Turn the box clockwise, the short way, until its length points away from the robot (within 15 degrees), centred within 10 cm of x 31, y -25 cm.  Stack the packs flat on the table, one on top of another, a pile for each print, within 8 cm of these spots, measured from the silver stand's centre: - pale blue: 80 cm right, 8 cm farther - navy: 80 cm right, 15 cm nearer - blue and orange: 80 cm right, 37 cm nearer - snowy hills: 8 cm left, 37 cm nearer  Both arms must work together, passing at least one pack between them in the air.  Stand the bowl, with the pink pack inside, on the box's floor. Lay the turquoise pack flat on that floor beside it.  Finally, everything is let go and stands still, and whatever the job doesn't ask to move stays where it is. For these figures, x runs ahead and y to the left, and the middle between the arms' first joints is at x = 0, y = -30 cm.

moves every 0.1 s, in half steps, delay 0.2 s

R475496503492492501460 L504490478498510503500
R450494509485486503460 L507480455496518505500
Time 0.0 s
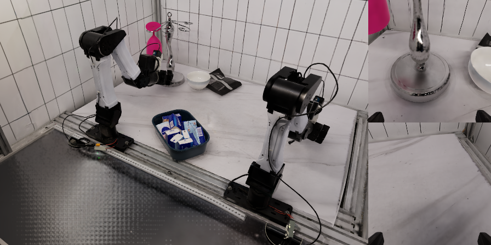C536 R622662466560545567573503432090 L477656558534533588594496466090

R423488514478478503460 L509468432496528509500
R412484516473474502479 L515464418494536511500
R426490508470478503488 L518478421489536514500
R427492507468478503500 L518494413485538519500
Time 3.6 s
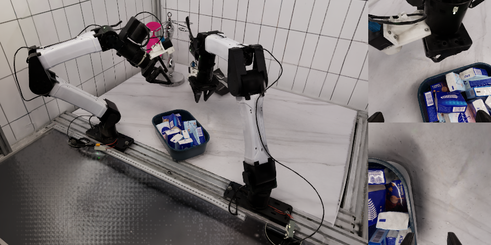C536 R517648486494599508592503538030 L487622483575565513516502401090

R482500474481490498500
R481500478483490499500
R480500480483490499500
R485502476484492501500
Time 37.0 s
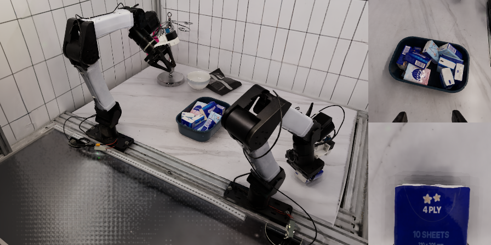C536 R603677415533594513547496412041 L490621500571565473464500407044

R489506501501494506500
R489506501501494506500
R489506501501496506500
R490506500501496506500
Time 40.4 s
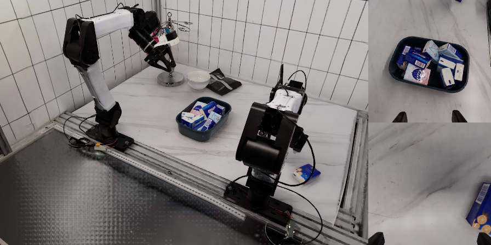C536 R583658432521593529581500441088 L490621500571565473464500407044

R465476562506474492500
R469474560509476492500
R469476567510474493500
R465476572510470493500
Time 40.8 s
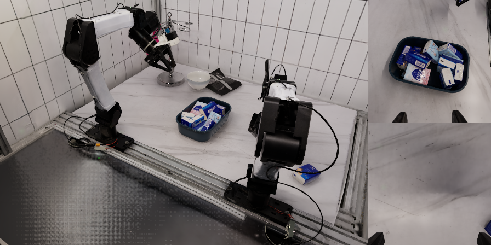C536 R574657440515594530590499457088 L490621500571565473464500407044

R467478566510472493500
R462476572512468491500
R457476576513464493500
R461478568510468493500
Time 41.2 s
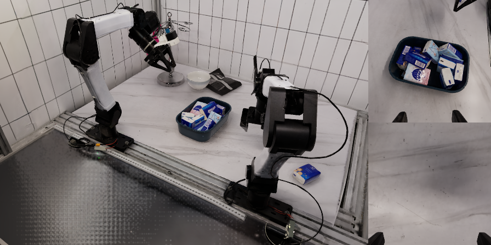C536 R568656448511594532596498472088 L490621500571565473464500407044

R457478573512466494500
R452476576511462496500
R456478570511466496500
R451478574512462497500
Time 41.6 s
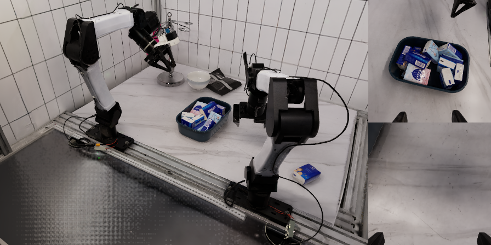C536 R561655456508593535599496489088 L490621500571565473464500407044

R446480574511460499500
R451480568511462499500
R445482571511460499500
R442484572511458499500
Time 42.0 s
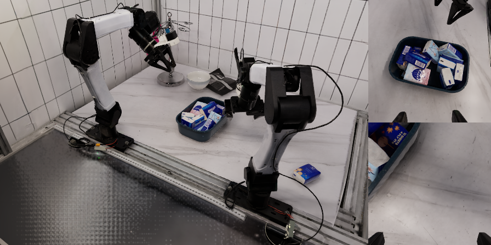C536 R554653466502593537600494508088 L490621500571565473464500407044

R446484567510462500500
R444486570510460500500
R442488572510458500500
R446488564508462499500
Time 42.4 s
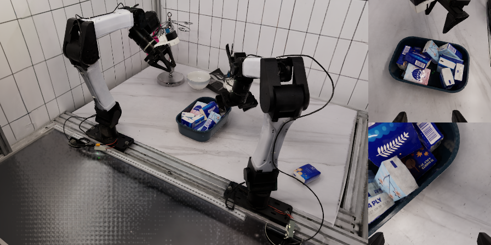C536 R547653475496592538596494526088 L490621500571565473464500407044

R444492563508462499500
R447492555508464499500
R450494555507466500500
R456494544507470500500
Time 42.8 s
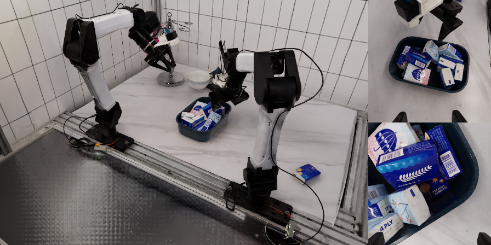C536 R539653485489592538589492545088 L490621500571565473464500407044

R464494538506474502500
R467494530506478502500
R469494527504480501500
R470496522504482501500
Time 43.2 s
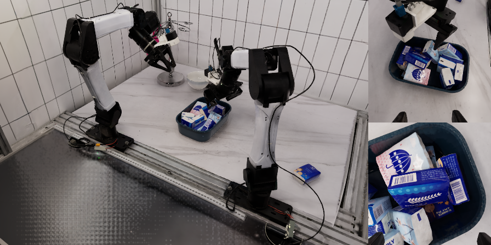C536 R535653490485591538584491554088 L490621500571565473464500407044

R473498519503484502500
R475498519502486501500
R475498519502486501500
R477498517502488501500
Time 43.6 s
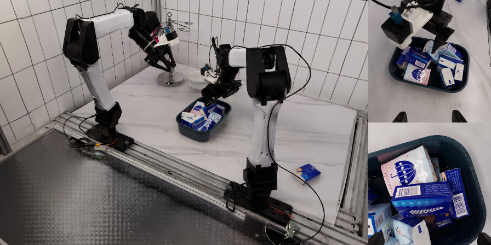C536 R532653493483591538579490560088 L490621500571565473464500407044

R480498510502490501500
R484498505500494503500
R488498503
R488498503
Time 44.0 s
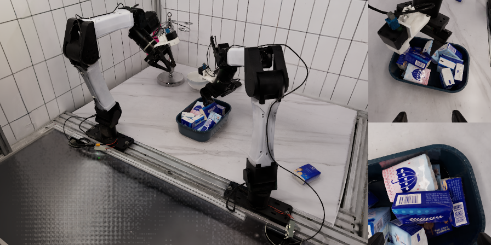C536 R531653495482591537577490563088 L490621500571565473464500407044

R488498503
R489498504
R489498504
R492498504
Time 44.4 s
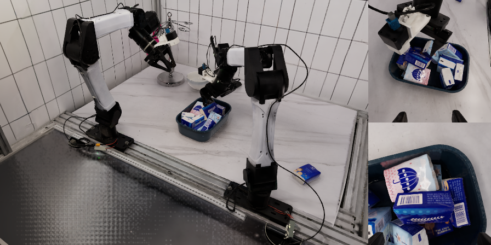C536 R530653495481591537577490563088 L490621500571565473464500407044

R496500502
hold
hold
hold
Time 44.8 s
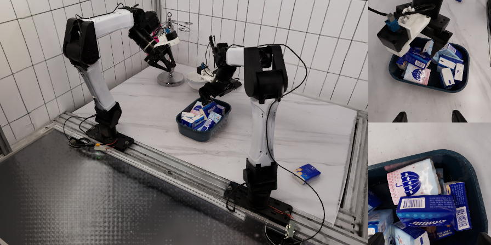C536 R529653495480591537576491564088 L490621500571565473464500407044

R497504500503498502500
R496510502505498504500
R494514501509498504500
R494520498511496506500
R492528504509498504500
R488520516509498504500
R489514521510500503500
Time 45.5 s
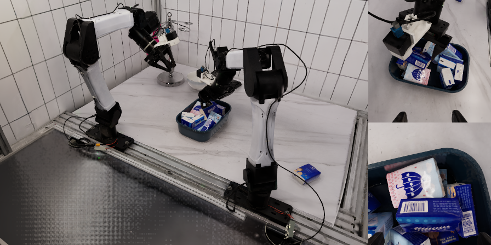C536 R529657495478590538575491565088 L490621500571565473464500407044

R488524519506500502500
R490530513
R494530508
R496528505
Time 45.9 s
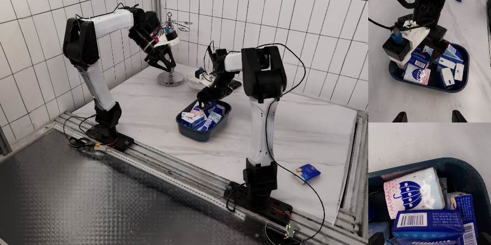C536 R527658498476588541575490566088 L490621500571565473464500407044

R496526505
R498528503
R498528503
R500524500
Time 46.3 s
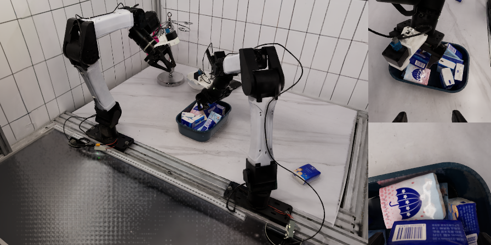C536 R526661499476588541574489566088 L490621500571565473464500407044

R501518498
R501514496
R502514494
R502514494
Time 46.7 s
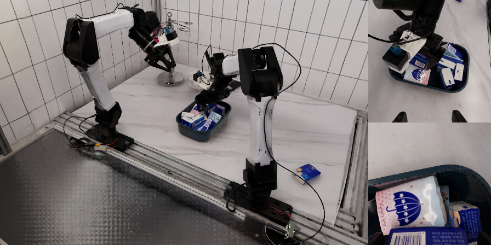C536 R525663500476588541574489566088 L490621500571565473464500407044

R502514494
R504510495
R501504498
hold
